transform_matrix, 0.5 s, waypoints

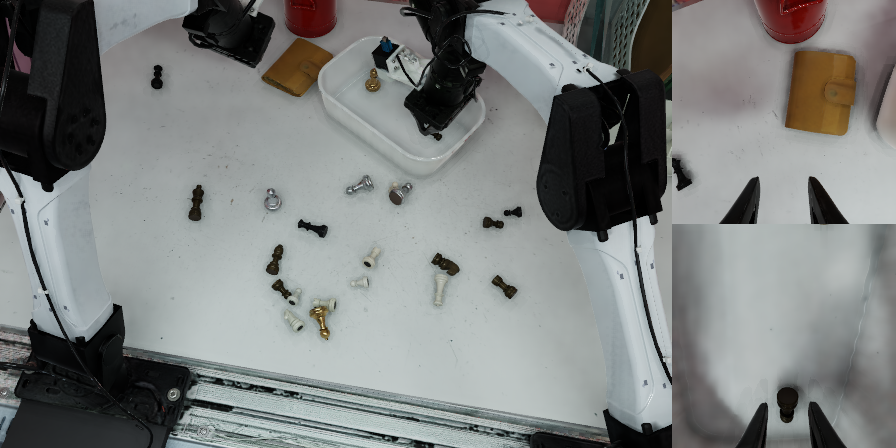R 458 -45 32, 14 7 -99, 87 -49 9, 28. L 482 237 109, 48 -3 -88, -24 -96 -10, 36. Camera -121 3 717, 48 8 -87, 17 -98 1
right matrix: 0.481 0.866 0.137 0.458 0.867 -0.492 0.071 -0.045 0.129 0.085 -0.988 0.032; gripper: 0.028
left matrix: 0.845 -0.243 0.476 0.482 -0.261 -0.965 -0.029 0.237 0.466 -0.100 -0.879 0.109; gripper: 0.036

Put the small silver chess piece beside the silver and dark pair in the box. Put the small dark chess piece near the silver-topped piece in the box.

right matrix: 0.732 0.667 0.142 0.425 0.662 -0.745 0.085 -0.035 0.162 0.032 -0.986 0.110; gripper: 0.030
left matrix: 0.865 -0.108 0.489 0.476 -0.126 -0.992 0.005 0.274 0.485 -0.066 -0.872 0.102; gripper: 0.037
